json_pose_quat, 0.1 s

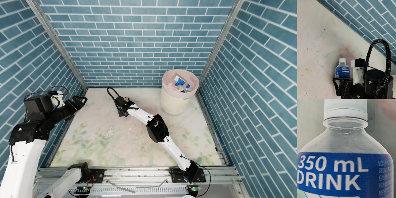R 439 133 22, 41 26 -87, 40 -91 -9, 61. L 298 306 326, 84 -15 -52, 25 -74 62, 94. Camera -55 -60 797, 64 -1 -77, -1 -100 1
{"right": {"position": [0.439, 0.133, 0.022], "rotation": [0.091, -0.950, -0.185, -0.236], "gripper": 0.061}, "left": {"position": [0.298, 0.306, 0.326], "rotation": [0.235, 0.827, 0.273, 0.432], "gripper": 0.094}}

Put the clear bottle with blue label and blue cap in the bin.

{"right": {"position": [0.431, 0.120, 0.025], "rotation": [0.070, -0.956, -0.190, -0.214], "gripper": 0.039}}
